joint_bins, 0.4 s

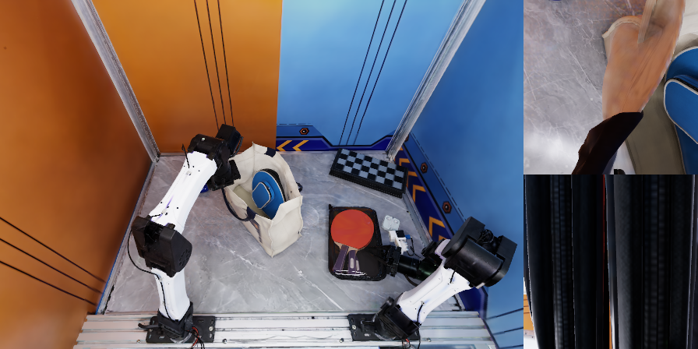R joints -48 110 39 -66 -67 -54, 211 -310 57, 50 83 -26, -4 -28 -96, 41. L joints -21 109 118 -83 -8 -42, 380 181 236, 31 4 -95, 36 -93 8, 5. Camera -136 55 879, 65 0 -76, -1 -100 -1

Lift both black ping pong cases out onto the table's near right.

128 124 127 132 129 132 213 131 120 117 135 131 130 0
